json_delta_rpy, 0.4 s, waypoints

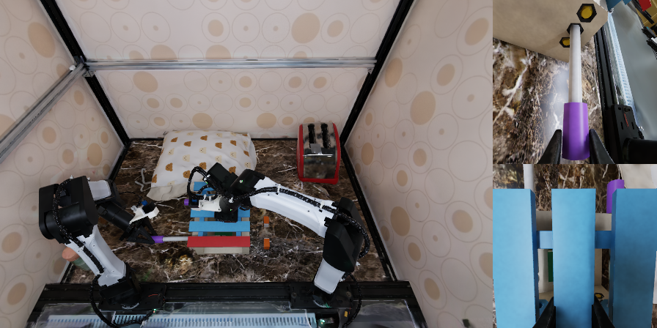R 219 25 179, 20 35 -92, 98 -1 21, 32. L 170 268 82, -34 -77 -55, -86 2 51, 25. Camera -151 -56 866, 64 -1 -76, -1 -100 0

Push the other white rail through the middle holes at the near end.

{"right": {"grip": 0.23}, "left": {"position": {"x": 0.5, "y": -14.7, "z": 5.7}, "rotation": {"roll": -1.7, "pitch": 0.2, "yaw": 2.3}, "grip": 0.23}}
